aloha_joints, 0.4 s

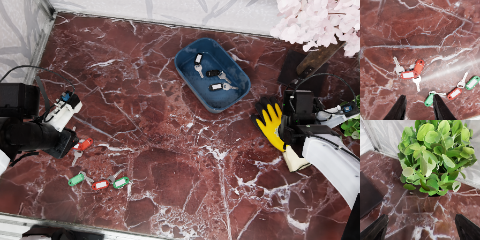R joints 10 112 64 -14 57 56, 421 -382 86, 38 -79 -48, -90 -44 2, 87. L joints 10 79 58 -58 7 27, 269 324 123, 22 -9 -97, -33 -94 1, 34. Camera 158 15 766, 30 4 -95, 14 -99 1
[0.170, 1.376, 1.020, -1.006, 0.120, 0.473, 0.38, 0.167, 1.956, 1.119, -0.247, 0.999, 0.978, 0.99]

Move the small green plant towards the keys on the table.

[0.163, 1.397, 1.054, -0.976, 0.125, 0.424, 0.39, 0.083, 1.981, 0.923, 0.293, 1.086, 0.691, 1.00]
